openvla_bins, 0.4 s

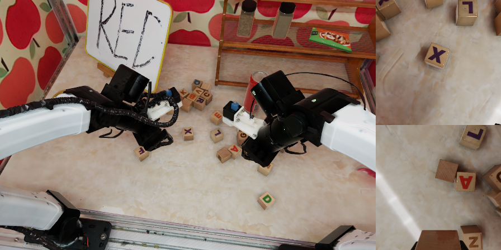R 148 62 638, -25 35 90, 64 -63 43, 30. L -71 12 706, 49 23 84, 48 73 -48, 75. Camera 695, 0 -57 -82

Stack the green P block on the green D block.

149 153 113 125 138 138 48 163 120 129 123 133 154 204
